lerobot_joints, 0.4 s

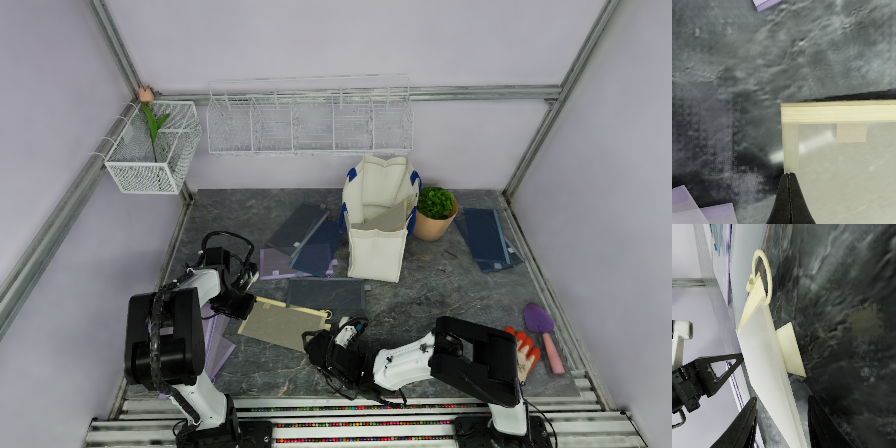R joints 73 116 52 25 25 107, 212 128 32, 62 55 -56, -41 -38 -83, 38. L joints 7 97 51 -36 11 26, 300 307 15, 14 -18 -97, -35 -93 12, 0. Camera -109 70 900, 63 -2 -78, -2 -100 0
{"right_j1.pos": 73.0, "right_j2.pos": 115.8, "right_j3.pos": 52.3, "right_j4.pos": 24.8, "right_j5.pos": 25.0, "right_j6.pos": 107.5, "right_grip.pos": 40, "left_j1.pos": 7.4, "left_j2.pos": 97.5, "left_j3.pos": 51.1, "left_j4.pos": -36.0, "left_j5.pos": 10.9, "left_j6.pos": 25.9, "left_grip.pos": 0}

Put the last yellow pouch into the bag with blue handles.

{"right_j1.pos": 72.8, "right_j2.pos": 113.7, "right_j3.pos": 51.4, "right_j4.pos": 29.5, "right_j5.pos": 26.4, "right_j6.pos": 104.9, "right_grip.pos": 5, "left_j1.pos": 7.5, "left_j2.pos": 97.4, "left_j3.pos": 51.7, "left_j4.pos": -38.5, "left_j5.pos": 11.2, "left_j6.pos": 25.9, "left_grip.pos": 0}
